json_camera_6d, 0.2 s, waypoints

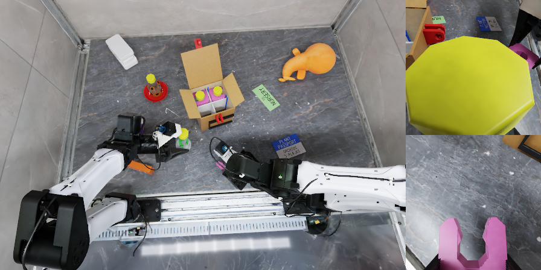R 90 101 733, -39 -5 92, 65 -73 23, 53. L -66 28 732, 89 -1 45, 22 88 -42, 50. Camera 804, -2 -34 -94
{"right": {"position": [0.090, 0.101, 0.733], "rotation": [-0.656, -0.686, -0.315, 0.648, -0.726, 0.230], "gripper": 0.053}, "left": {"position": [-0.066, 0.028, 0.732], "rotation": [0.390, -0.473, -0.790, 0.217, 0.881, -0.420], "gripper": 0.050}}

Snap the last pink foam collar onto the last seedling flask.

{"right": {"position": [0.084, 0.100, 0.729], "rotation": [-0.644, -0.683, -0.346, 0.635, -0.729, 0.257], "gripper": 0.012}, "left": {"position": [-0.039, 0.046, 0.726], "rotation": [0.328, -0.262, -0.907, -0.164, 0.930, -0.328], "gripper": 0.008}}
